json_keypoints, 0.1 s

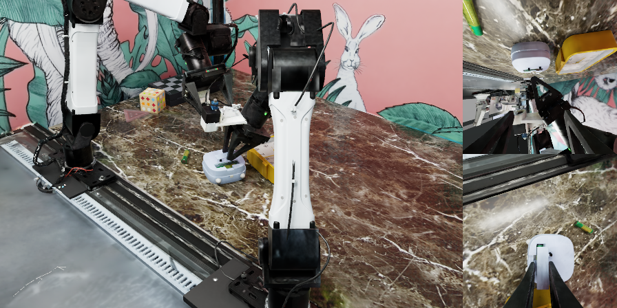R 214 21 72, -39 32 -86, 41 90 15, 19. L 255 106 143, -25 -73 -64, 92 -39 9, 70. Camera -406 -567 579, 62 59 -51, 69 -73 0
{"right": {"points": [260.3, -17.7, 175.8, 206.0, 3.6, 69.2, 222.1, 38.6, 75.1]}, "left": {"points": [284.9, 193.3, 219.6, 296.2, 88.1, 147.4, 213.5, 123.2, 139.5]}}

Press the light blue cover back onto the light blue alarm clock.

{"right": {"points": [261.1, -16.7, 173.0, 206.4, 5.2, 66.9, 222.1, 38.6, 72.2]}, "left": {"points": [285.0, 193.3, 219.8, 296.4, 88.0, 147.6, 213.7, 123.2, 139.6]}}
